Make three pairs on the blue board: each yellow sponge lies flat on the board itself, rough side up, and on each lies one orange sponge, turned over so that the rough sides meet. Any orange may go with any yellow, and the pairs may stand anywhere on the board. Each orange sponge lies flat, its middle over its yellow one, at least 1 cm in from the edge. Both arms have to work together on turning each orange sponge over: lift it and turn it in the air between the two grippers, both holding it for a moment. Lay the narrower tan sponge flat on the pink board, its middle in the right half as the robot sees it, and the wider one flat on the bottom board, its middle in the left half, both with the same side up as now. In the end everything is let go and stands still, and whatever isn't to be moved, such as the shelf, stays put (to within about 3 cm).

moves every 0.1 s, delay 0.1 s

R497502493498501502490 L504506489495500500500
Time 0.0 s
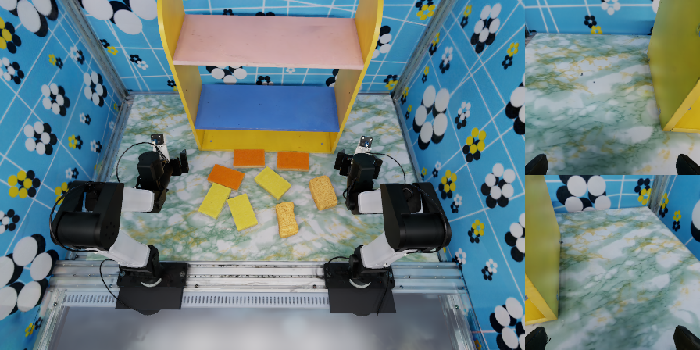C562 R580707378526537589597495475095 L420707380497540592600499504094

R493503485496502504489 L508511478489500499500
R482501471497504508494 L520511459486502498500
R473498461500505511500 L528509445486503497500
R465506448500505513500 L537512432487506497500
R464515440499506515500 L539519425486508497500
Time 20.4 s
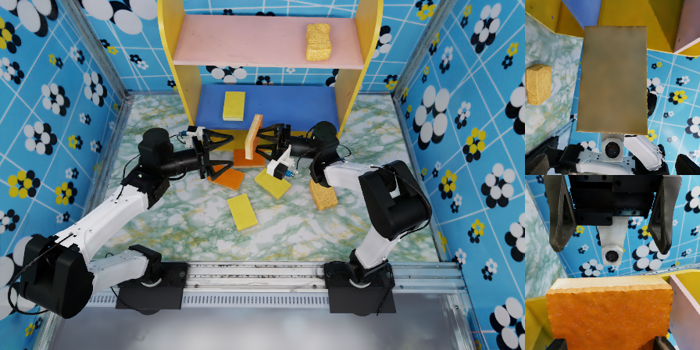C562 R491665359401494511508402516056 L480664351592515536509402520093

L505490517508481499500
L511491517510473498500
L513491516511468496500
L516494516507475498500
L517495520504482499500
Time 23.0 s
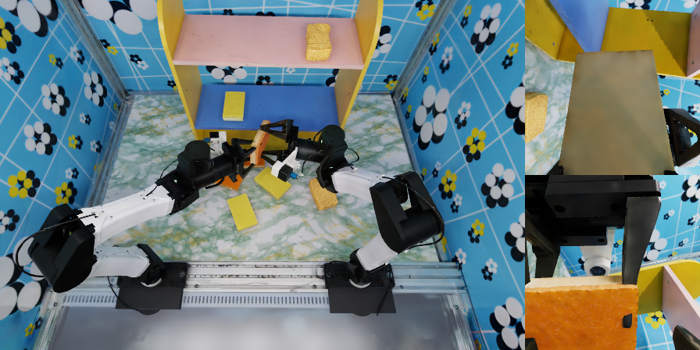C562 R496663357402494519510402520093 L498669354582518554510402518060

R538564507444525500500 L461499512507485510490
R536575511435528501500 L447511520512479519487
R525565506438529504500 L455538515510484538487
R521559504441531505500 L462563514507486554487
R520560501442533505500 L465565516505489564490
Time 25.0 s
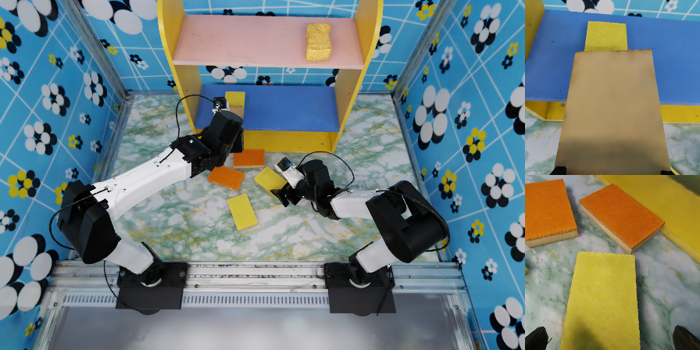C562 R513717356440559554565495576094 L474675376507560579600491498056

R502502501 L491516494494502511490
L492515494495501509490
L494511496496501507490
L496507497498500504490
L497504498
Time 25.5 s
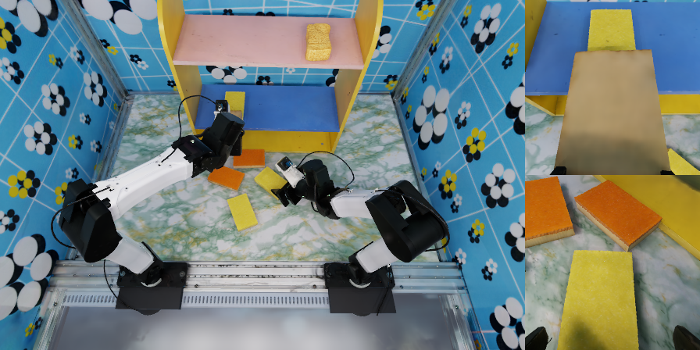C562 R514718357441560554566496575094 L472679375503564576600499496056

L499502499
hold
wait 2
R495504500499500499500 L502501508
R491508501498500499500 L504500517
R489518502495501497500 L507501541501501499490
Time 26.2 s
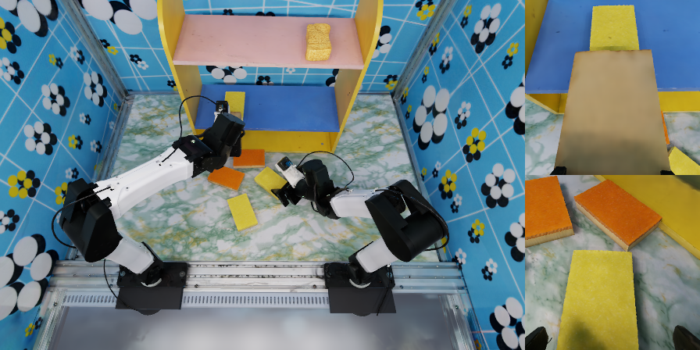C562 R513719357442561554566497575094 L472680375502565576600502496056

R489526502492502496500 L509497562503502498490
R493525502493501496500 L508498577504502496490
R496521501495501497500 L509499580505503496490
R499512499497500498500 L509502565504503496490
R499505499 L509503550503502496490
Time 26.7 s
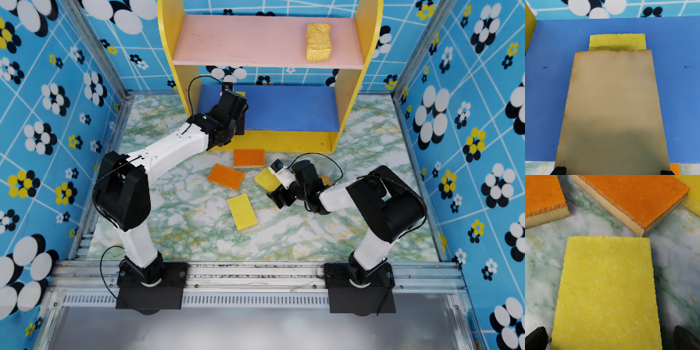C562 R510728357445568549566499575094 L473684399499565576600503499056

R499500500500500500460 L508502531502502496490
R499501498500500500460 L507500521502502496490
R500501498500500500469 L505498513502502496490
R500501498500500500487 L504496510502501497490
R500501499500500500488 L503495509502501497532
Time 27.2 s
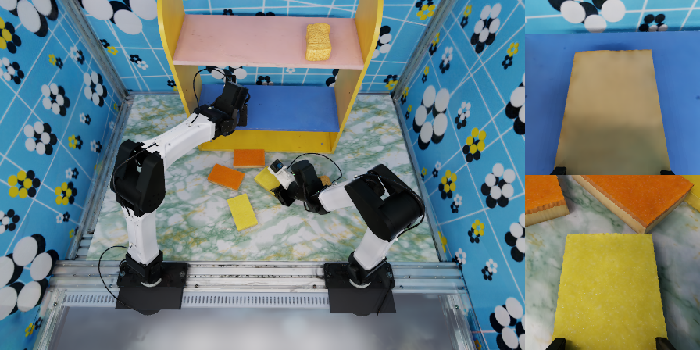C562 R510728357446568548566499575056 L474688408499565576600503499056

R500501499500500500488 L503494508502501497532
R502496499500501500490 L502496506501501497521
R503490498501502501490 L502497506
R510478495499509500490 L501489501500501497500
R517467492497515500490 L500481496501502497500
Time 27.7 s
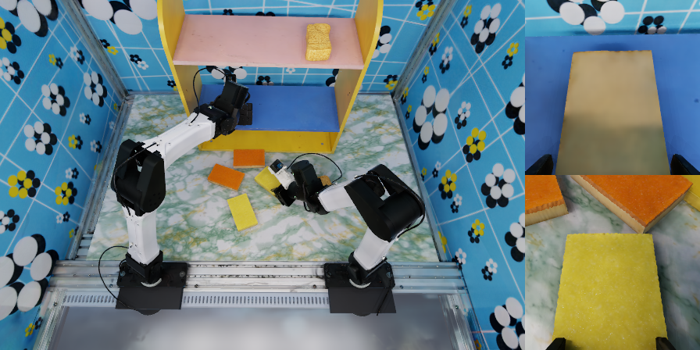C562 R511727357447569550568500573056 L474687409500565576600502499087

R528448494495528498490 L499475480500499493500
R538440497492539496490 L498470464499497488500
R545434513492548495490 L493486448493488481500
R552432527493554494490 L489506439486479475500
R554448537494551493490 L488532438478468471505
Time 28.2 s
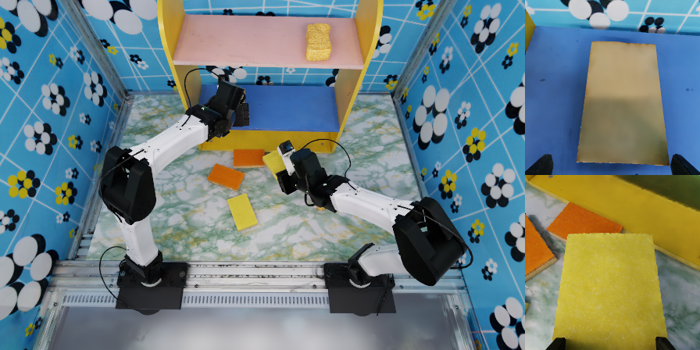C562 R517697362469567567592502540056 L471682398501568574599490508087

R554463539495546492490 L485551438471459470505
R545483531496534493490 L482554440470452472500
R536492524498524495490 L481550441470448475500
R523494512500513497490 L482550443472447481500
R513493507501507498490 L483554445472446486500
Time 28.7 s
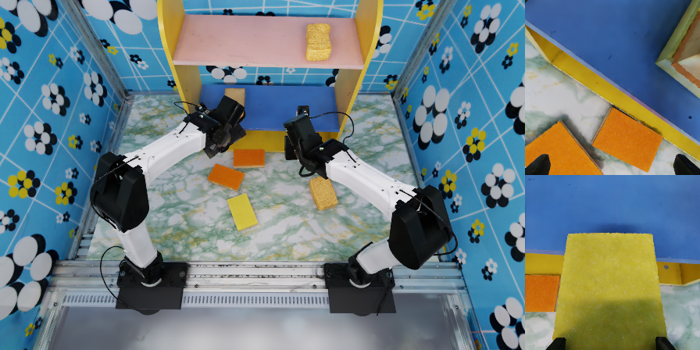C562 R529687375499569572600499502056 L465698380493587549573471562091

R509492504501504499490 L485556453474453493500
R507493504501503499490 L486553461477461498500
R507494503501503499490 L489541476484475501500
R507495503501503499490 L492529488489486502500
R507495503501503499490 L495514493494493501500
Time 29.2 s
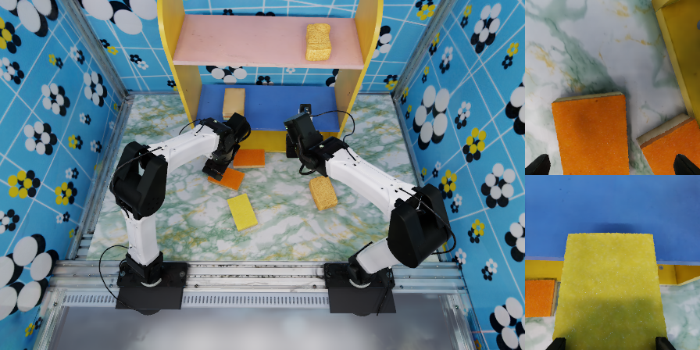C562 R529686376500569572600499501056 L461717369481596522540487591091

R507495503501503499490 L497505494496496500500
R506495503 L496501494496497500500
R505496502 L496500494496498500500
R503498501 L496500494497498500500
L496501493496498501500
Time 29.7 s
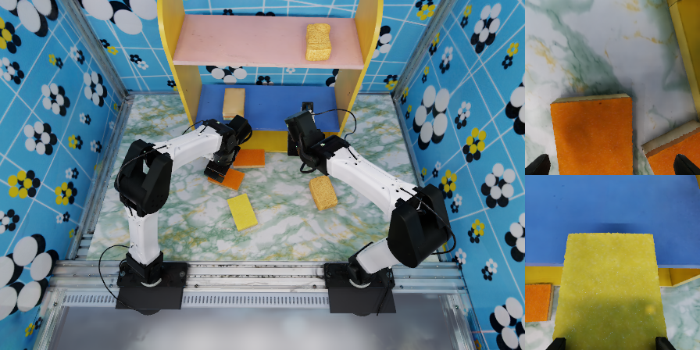C562 R531685376502568573600498499056 L461718369481596521539488591091

L496501493496498501500
L496501494497498501500
L497501496
L498502498
hold
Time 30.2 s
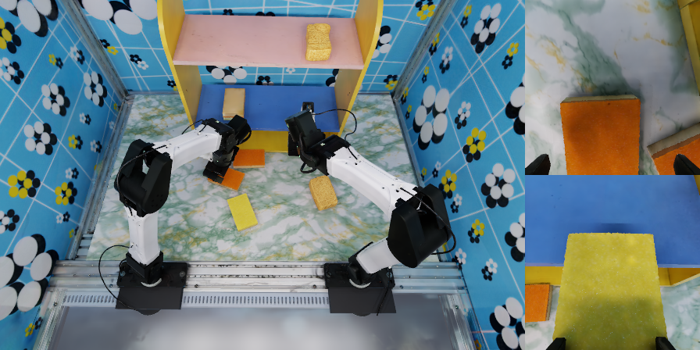C562 R531685376502569573600498498056 L460718367480596518537490593091

hold
hold
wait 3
R498500508501499500490 L497504501500500500500
R497499517 L494509502499499501500
R498502539501497500490 L491521502496499503500
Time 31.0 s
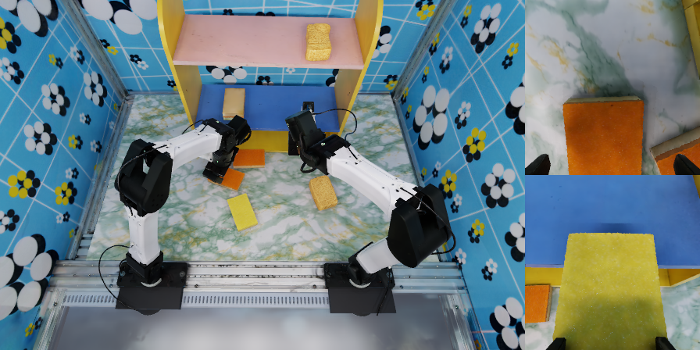C562 R531685377503568573600498498056 L460719367480596517536491593091

R497504558502496501490 L490533501493499505500
R499509569502495501490 L493532500493500505500
R498512571502493501490 L497525501495500503500
R497513556501494501490 L501510504
R495513543501495501490 L502502505
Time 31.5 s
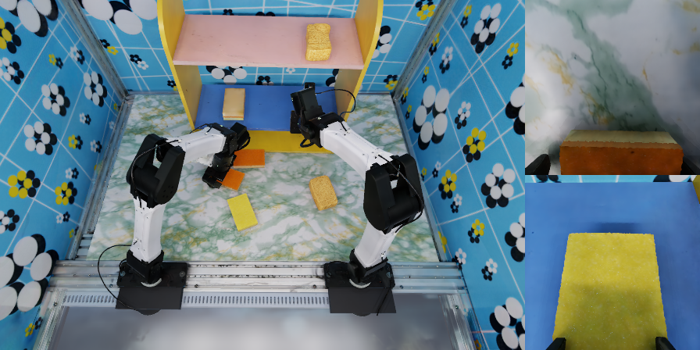C562 R535689403505569572600498495056 L456729367474596508534502594091

R493511525500496501490 L501502502500501500460
R492510516500496500490 L501501502500501500460
R493507509500497500490 L501501501500501500470
R494505505500497500490 L500502500500501500487
R495504503500497501533 L500501500500501500487
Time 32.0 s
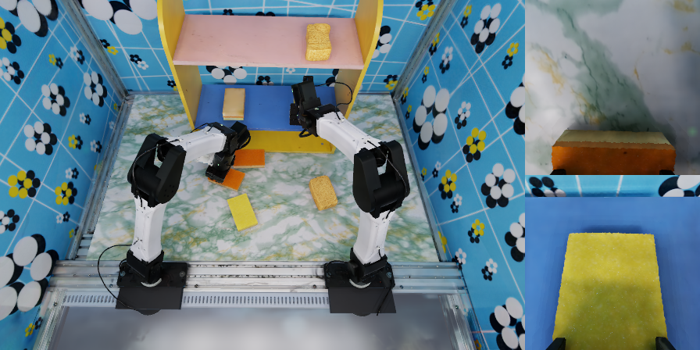C562 R534692409504569572600498496056 L457729367474596508534501594056

R495503503500497501533 L500501500500501500487
R495505502499497500521 L503493503503502498490
R496507500498497500500 L505485506506502495490
R496496497500497501500 L514465513516502486490
R495485494501497502500 L522446519525503476490
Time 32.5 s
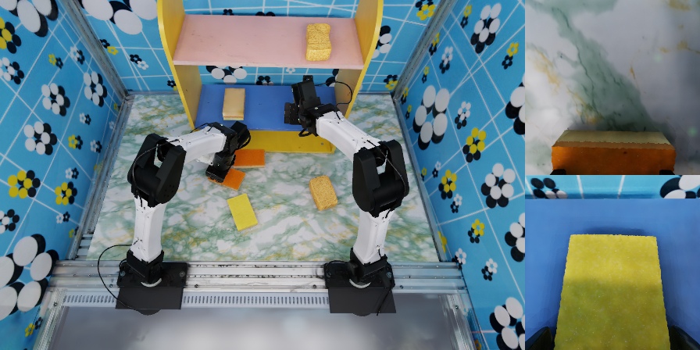C562 R534692410504569572600498497087 L458729368476597511535498594056

R492471483505497510500 L534421522536504463490
R490456471510498518500 L544406525545506452490
R486437457514500535500 L548404520547510448490
R482424453518503549500 L550405516547514447490
R478421453517502559506 L551406513547519450490
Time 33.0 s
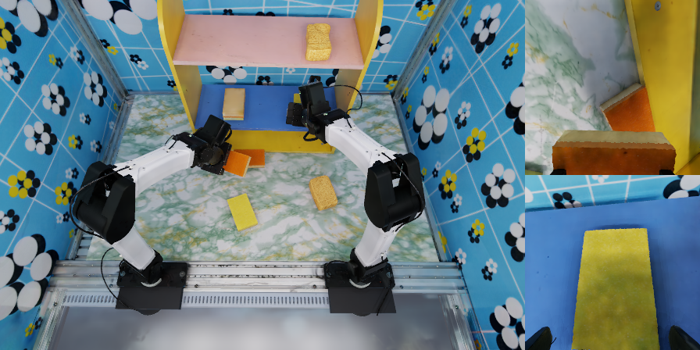C562 R533679399489561578597522496087 L468703371525582552524443578056

R477425454514500564506 L551403508549522452490
R476432451508495565500 L550404503548525456490
R477436448504491564500 L549403498548526459490
R471447437498484561500 L545411496543525466490
R466457427495479558500 L540420493538524472490
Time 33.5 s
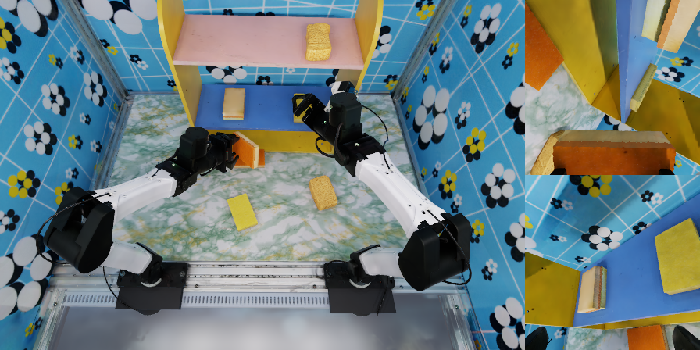C562 R527653380454529584555583502093 L484682372568532566503409541056

R460488422487474551500 L531443494527518482490
R456514422481470545500 L523463493518513489490
R453533436478471532500 L514473493512508493490
R456540450478474521500 L509477494509506495490
R464525471485481511500 L507477495508504495490
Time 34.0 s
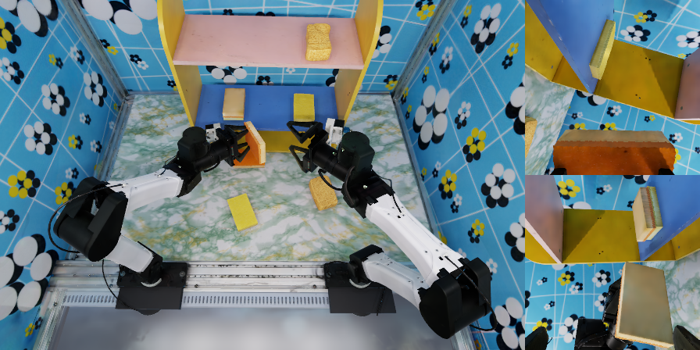C562 R515658356426515565512599490093 L491676373578516560497404529056

R471516485491487505500 L506477496508503495490
R482507493496492502500 L506477496508503495490
R489500493499495502500 L505476497509503495490
R494493493502496503500 L505476496509503495490
R495491493503496503500 L505477496509503495490
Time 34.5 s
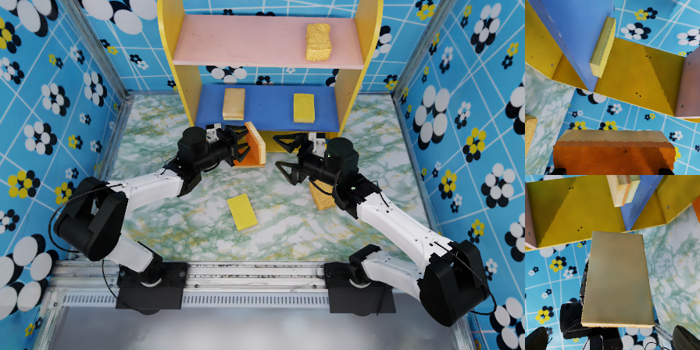C562 R507667352419521554510597478093 L491676373579515559497404529056

R495491494503496502500 L504479497508502496490
R495491494503496502500 L504482497506502497490
R496492494503497502500 L503487498504501498490
R497493496503498502500 L501490499503501498490
R499494497 L500492500
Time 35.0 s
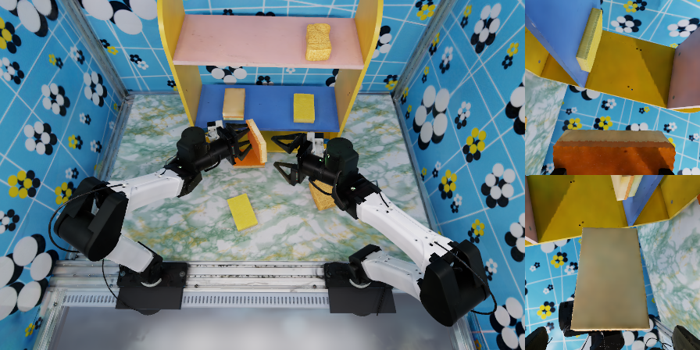C562 R506666351417519552509597479093 L493672372581509558494403524056

R500497499 L500494500
L499496500
R501502500 L499498500
R501503500
R501503500
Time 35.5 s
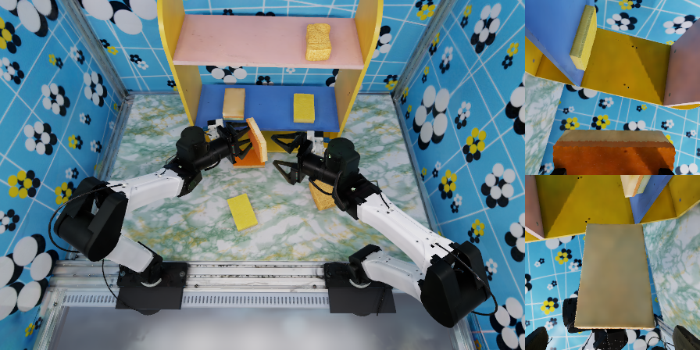C562 R506664351416516552507598481093 L493670372581507558493403522056

R501503500
R501503500
R501503500
R501503500
R501503500
R495499505502503501500
R489494511506505503500
R479500516504504502500
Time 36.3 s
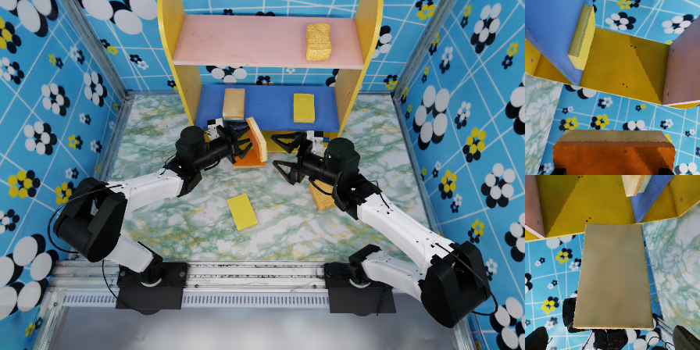C562 R504662351416514552506598484093 L493670372581507558493403522056

R473508521500503499500
R475509521498502498500
R479500519499501499500
R488491515
R494490510502502501500
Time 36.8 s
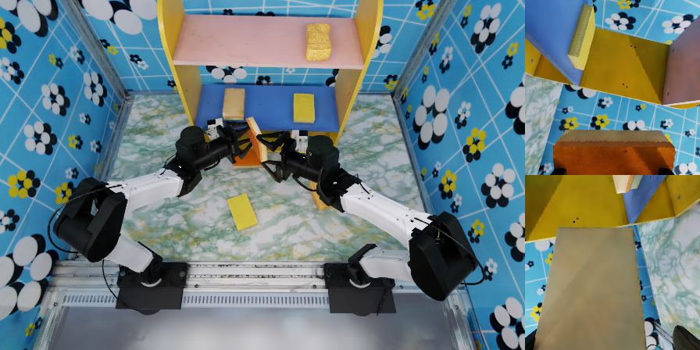C562 R495668356416519551510598480093 L493670372581507558493403522056

R497492507
R497493506
R497493506501502501460
R497493506501502501460
R498495505501501501469
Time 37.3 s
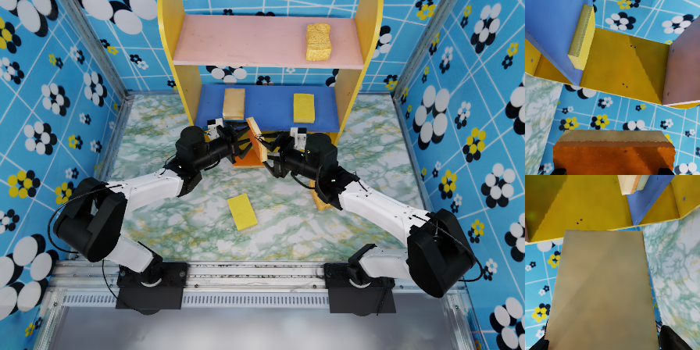C562 R495666357416517552508598482056 L493670372581507558493403522056

R499500503500501500487
R499500503500501500488
R500500502500501500488
R500500502
L501501498
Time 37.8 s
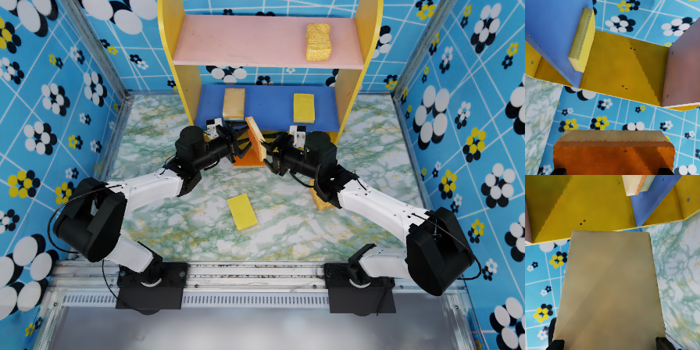C562 R494666357416517552508598481056 L492670373581507559493403522056

L501501499
L502501498
L502501498
L501501498
L502501498
L502501498
L501501498
L501503498499501501538
L501504498498501501538
L494501495498499502525
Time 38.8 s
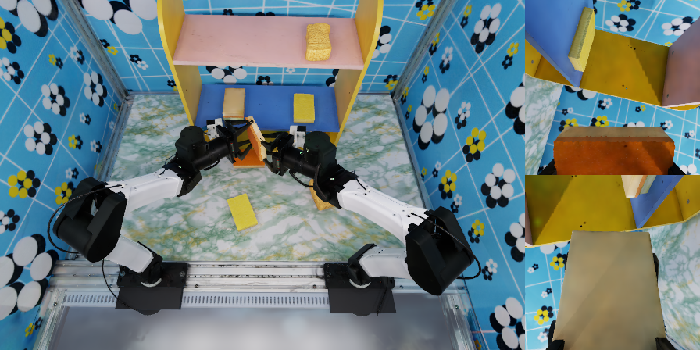C562 R495666358417517553508598481056 L493670372581507558493403522080

R500499498 L485497494497496502500
R499499497 L469507484494490505500
R499499497 L457521476491486508500
R499499497 L457555465482480519500
R499499498 L462579460476476528500
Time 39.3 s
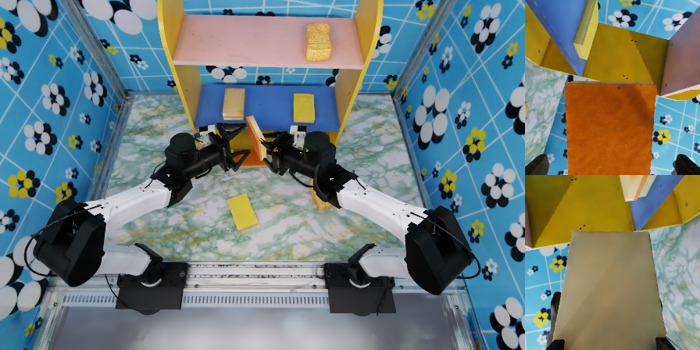C562 R495666358418517554508598481056 L485670361578513561496404526093

R499500497 L470591457475476542500
R500502497500499499490 L468596457477476552500
R506499495500500498490 L465583464485479561500
R511497492501502497490 L464564469494483565500
R526505494504507490490 L468543478504488564500
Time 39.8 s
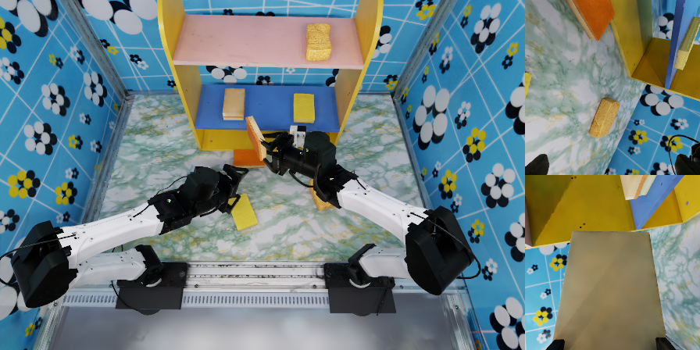C562 R495665357417517553509598482056 L484696338551562559540422548093

R538516498508511482490 L471535483509493564500
R547536508510517467490 L472534487514498563500
R552553517511521453490 L475530490517501562500
R551555520510520444490 L479529493517504555500
R552548519509518439490 L485528496517506550500
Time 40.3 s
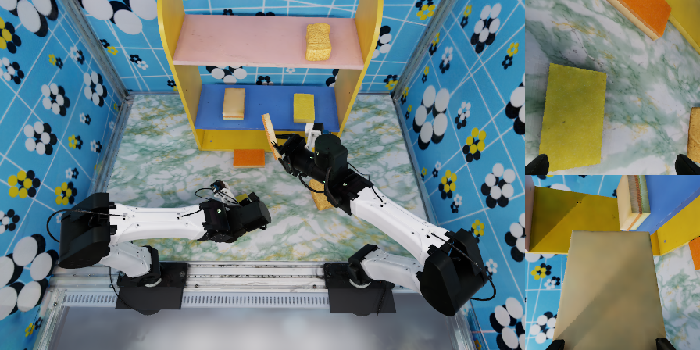C562 R508670359435531569538592495056 L486710327507577564585462536093

R549533518508513437490 L486523504514502535500
R548526519507510436490 L488518510510500524500
R545528516502507435490 L486506514509498515500
R546530514498505434490 L486497514508497510500
R544526514495504439490 L487494513508497509500
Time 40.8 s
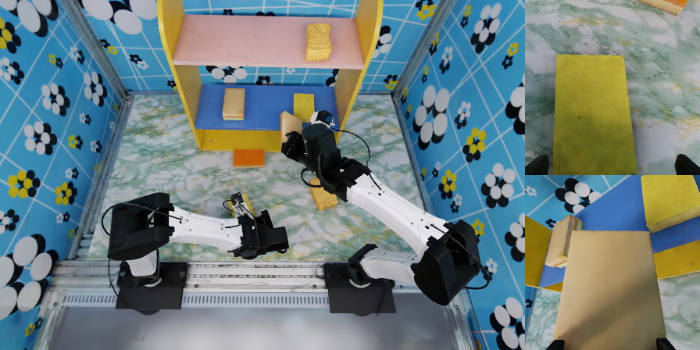C562 R521674368470552580585553498056 L487719325493573568594482529093

R542521515493504444490 L486494513507497509500
R534516513494504458490 L486495512507497509500
R527513510495504470490 L484496512507497509500
R520510503496504482490 L485497510506498509500
R514507500498504490490 L489496508505499506500
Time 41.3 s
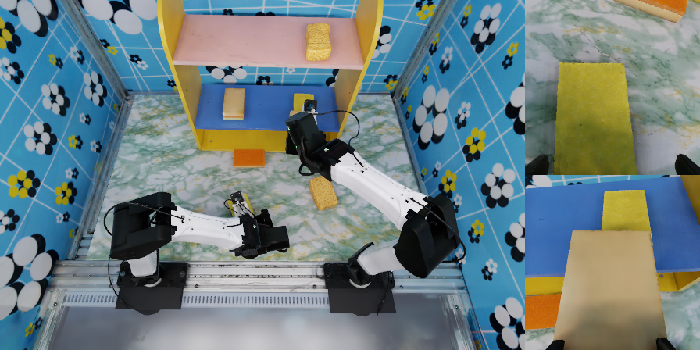C562 R529678375500562578600504497056 L485718327489571570594485530093

R511505499498504494490 L494497505504499504500
R510505499498503495490 L497498502
R510506499498503495490
R510506498498503495490
R509506498498503496490
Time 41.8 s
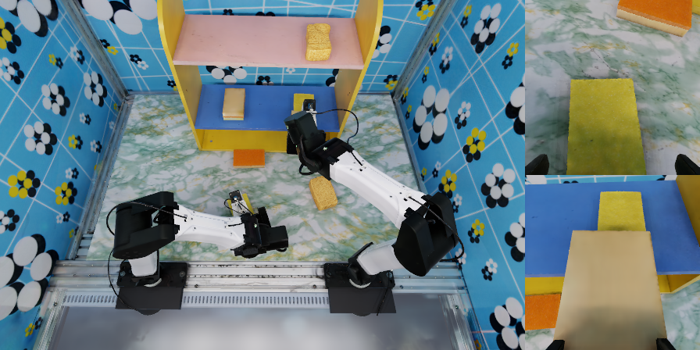C562 R529678375502562579600502497056 L484717328486567573595488530093

R509506498498504496490 L502500499
R509506498498503496490
R507505499498503497490
R504504499
R502502500
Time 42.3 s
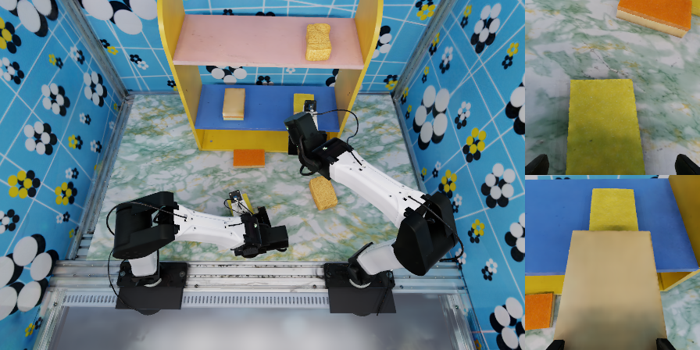C562 R532679375506563578600497494056 L484717328486567573594487530093

hold
hold
hold
hold
hold
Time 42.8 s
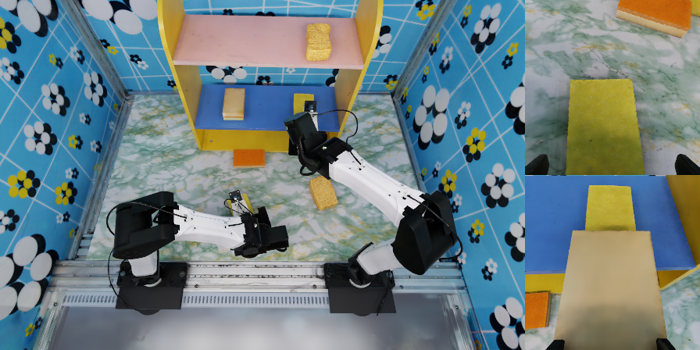C562 R532679375507563577600497494056 L484717328486567573594487530093

hold
hold
R498499510501499501490 L497506500498498502500
R496498519502498501490 L494511500498495504500
R497499542503497502490 L495522500497493508500
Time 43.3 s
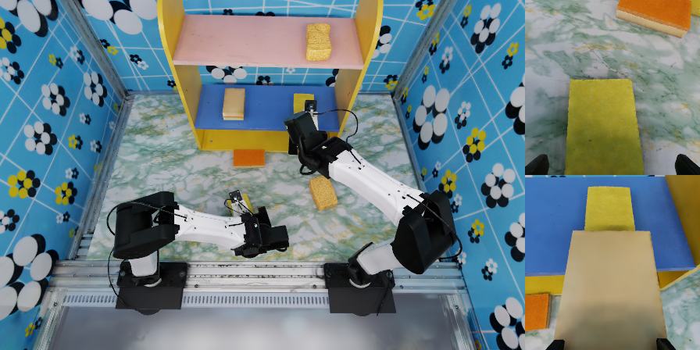C562 R533679377508563577600497492056 L484718328485567572594487531093

R495499560504494502490 L494531500496492511500
R497504572504493502490 L494530501496494511500
R497507574504491501490 L494525501497496508500
R496510559503492501490 L493513501498498505500
R496511545501494500490 L495505500498498503500
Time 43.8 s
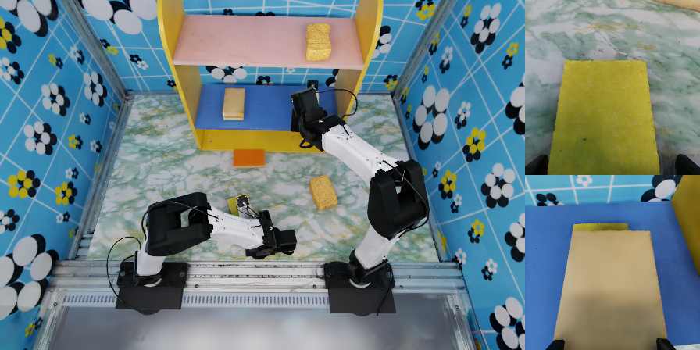C562 R536684402509563577600498491056 L484728328474567570593499536093

R493508526501495500490 L495502500498499502460
R492506517500496500490 L495502500498499502460
R493503508501496501490 L493503500498499502469
R494501505501496501490 L493503500498499502486
R495500503501496501532 L494503500499499502487
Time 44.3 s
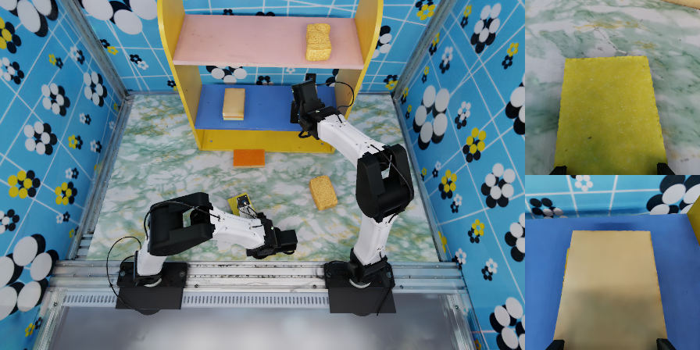C562 R536687409508563577600498491056 L484728329474567569593498537057

R495500503501496500532 L494502499499499502487
R495501502500496500521 L496495499499500500490
R495502501500496500500 L498488499500501498490
R496495496499496500500 L501472505500502494490
R498488492499496500500 L505456510499504490490
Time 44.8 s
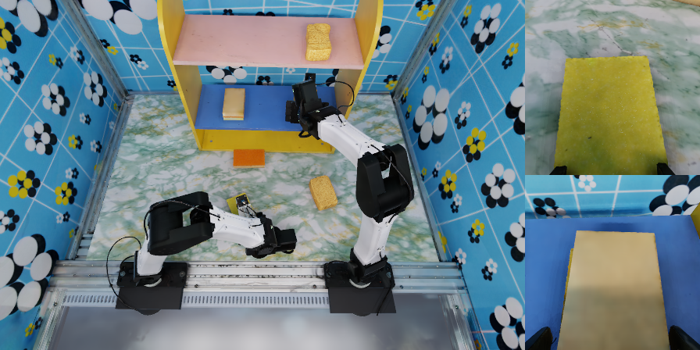C562 R535687409506563577600498494087 L483727328473568568593499537056

R496477474499491500500 L515442531498509491490
R494464456500487500500 L522437548496514494490
R500464429497478499500 L529440563496521501490
R505473411494470498500 L536440569497527504490
R516493406492467497500 L538441570500531507490
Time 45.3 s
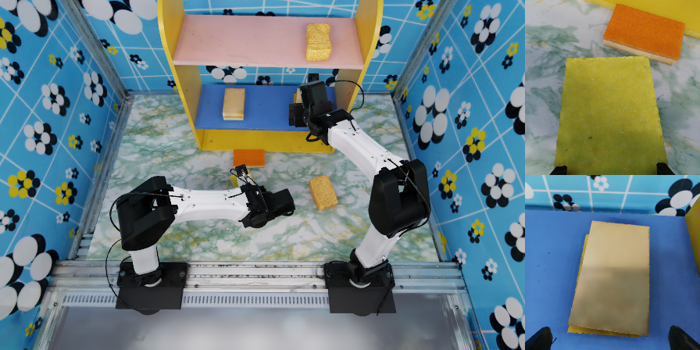C562 R536676393493564577599498510087 L488707348484573566596496528056

R524509409492468498500 L538441570503532508490
R532520422494476499500 L536447566506528506490
R531523432497482500500 L533456561507523505490
R521521450499488501500 L527469544506516503490
R513518464500492501500 L523475532506510499490
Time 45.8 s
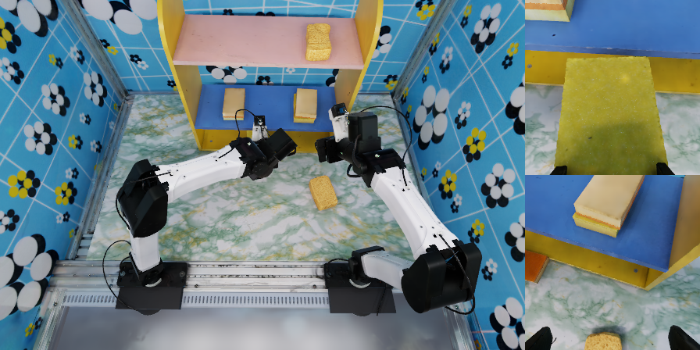C562 R552678365478566572595498531087 L497689373496572570600503502056

R503514479499494501500 L518482518505506497490
R498511487498496501500 L514485511505503496490
R496508492498497501500 L512487508505502495490
R496507492498497501500 L511487508505502495490
R496507493498497501500 L511487508505501495490
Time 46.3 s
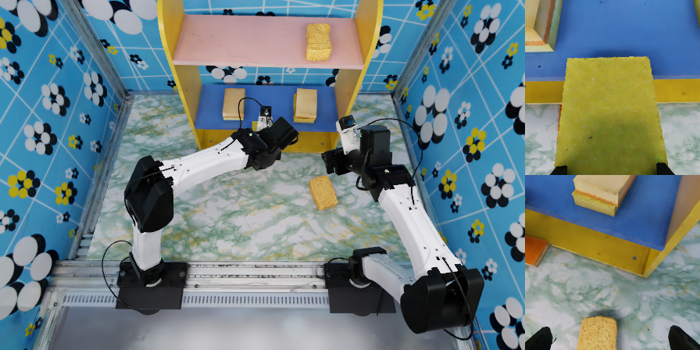C562 R553680362476565572594499533087 L499688375498571570600505498056

R496507493498497501500 L511487508505501495490
R497507493 L510488507504501495490
R498506493 L508491506504501496490
R499503495 L505495503502500497490
R500501497 L502498501
